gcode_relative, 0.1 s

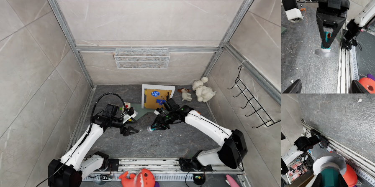R 181 -24 198, -20 74 -64, -5 -66 -75, 23. L 173 91 234, -2 -90 -44, -93 -14 33, 71. Camera -120 63 901, 64 0 -77, 0 -100 0

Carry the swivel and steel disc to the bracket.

T1 G91 G1 X1.5 Y1.4 Z6.9 A2.5 B-0.7 C2.4 S0.0
T2 G91 G1 X1.5 Y-3.4 Z2.4 A-1.9 B1.1 C1.7 S71.5
